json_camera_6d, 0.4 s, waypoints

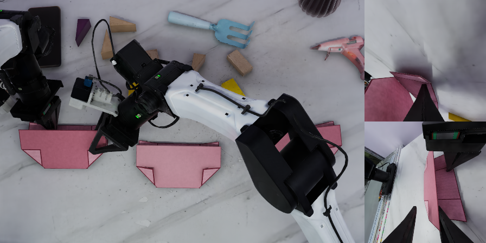R -167 39 838, -73 54 42, 0 -61 79, 36. L -274 12 894, 13 71 69, 26 -70 66, 0. Camera 850, 2 -38 -92
{"right": {"position": [-0.167, 0.039, 0.838], "rotation": [-0.684, -0.579, -0.444, 0.002, -0.610, 0.793], "gripper": 0.036}, "left": {"position": [-0.274, 0.012, 0.894], "rotation": [-0.956, -0.093, 0.278, 0.261, -0.701, 0.664], "gripper": 0.000}}

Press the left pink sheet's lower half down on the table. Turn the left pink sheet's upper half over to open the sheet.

{"right": {"position": [-0.169, 0.078, 0.795], "rotation": [-0.695, -0.487, -0.529, 0.003, -0.738, 0.675], "gripper": 0.036}, "left": {"position": [-0.274, 0.012, 0.905], "rotation": [-0.953, -0.112, 0.282, 0.275, -0.712, 0.646], "gripper": 0.000}}
